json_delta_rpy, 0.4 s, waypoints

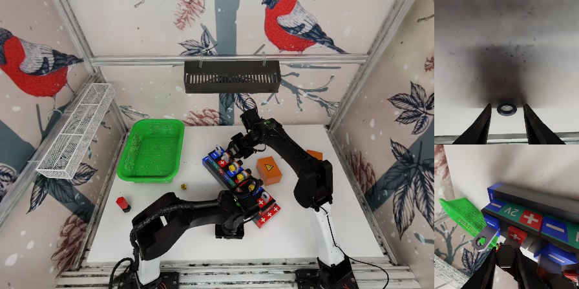R 458 7 142, 14 58 -81, -68 -53 -50, 26. L 160 24 13, 2 0 -100, -4 -100 0, 47. Camera -111 72 887, 64 -1 -77, -2 -100 0

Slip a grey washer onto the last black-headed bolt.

{"right": {"position": {"x": -2.0, "y": 3.1, "z": -0.7}, "rotation": {"roll": -0.5, "pitch": -0.1, "yaw": -0.1}, "grip": 0.00}, "left": {"position": {"x": 1.0, "y": -0.9, "z": -0.3}, "rotation": {"roll": -0.3, "pitch": -0.2, "yaw": 0.1}, "grip": 0.02}}
